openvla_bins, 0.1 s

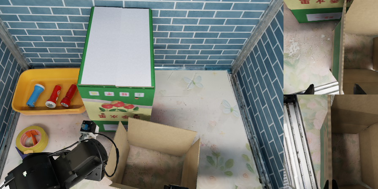R 47 307 638, -53 13 84, 21 -94 28, 2. L -131 190 636, 22 7 97, 97 5 -22, 49. Camera 963, 4 -52 -85

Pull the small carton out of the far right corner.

126 130 132 128 131 126 0 128 128 128 128 128 128 136
